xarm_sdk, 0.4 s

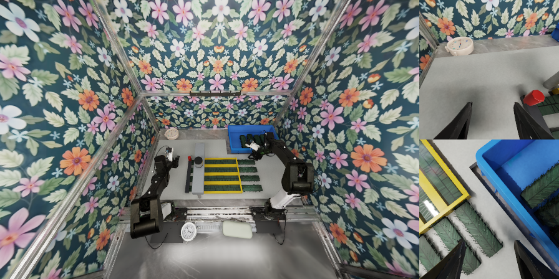R 371 -260 115, 29 38 -88, 79 -61 -1, 63. L 347 319 129, 88 -14 -45, -16 -99 1, 55. Camera -119 63 898, 63 0 -77, -1 -100 0
right.set_servo_cartesian([370.6, -259.6, 114.7, -179.6, -28.7, 52.1])
right.set_gripper_position(578)
left.set_servo_cartesian([347.3, 318.7, 129.1, 179.2, -63.5, -8.3])
left.set_gripper_position(510)

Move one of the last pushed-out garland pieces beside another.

right.set_servo_cartesian([290.6, -254.2, 127.7, -179.0, -31.1, 73.6])
right.set_gripper_position(585)
left.set_servo_cartesian([346.4, 316.2, 133.5, 178.8, -63.5, -8.5])
left.set_gripper_position(519)
